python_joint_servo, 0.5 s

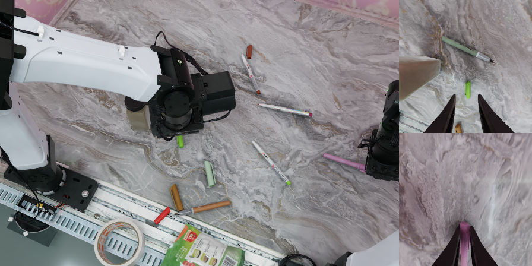R joints -1 101 57 -46 16 88, 285 -355 16, -1 -28 -96, -100 -2 2, 16. L joints -55 98 63 -55 -15 -85, 204 91 57, 21 14 -97, 52 -86 -1, 36. Camera -84 -78 703, 40 16 -90, 38 -93 0
right.servo_j([-0.018, 1.768, 0.991, -0.796, 0.282, 1.532])
right.gripper.move(0.016)
left.servo_j([-0.952, 1.712, 1.107, -0.956, -0.255, -1.476])
left.gripper.move(0.036)

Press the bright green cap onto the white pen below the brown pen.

right.servo_j([-0.016, 1.723, 1.031, -0.877, 0.281, 1.515])
right.gripper.move(0.036)
left.servo_j([-0.963, 1.799, 1.011, -0.777, -0.254, -1.500])
